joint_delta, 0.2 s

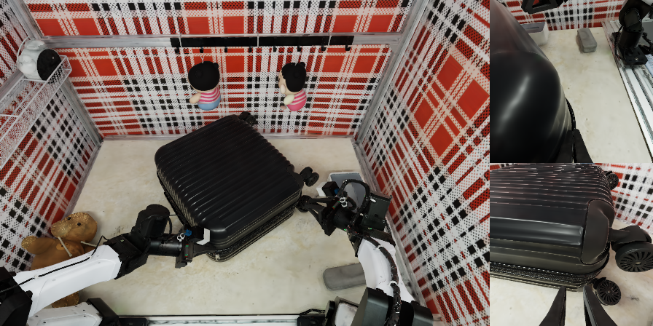R joints -21 64 31 -10 -58 -40, 300 -262 179, 66 66 -36, 71 -70 1, 20. L joints -36 69 27 6 43 33, 183 29 142, 7 -89 -44, -100 -4 -9, 0. Camera -122 -67 885, 64 0 -77, -1 -100 -1

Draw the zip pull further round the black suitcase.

R500500500500500500499 L503502507525487498500
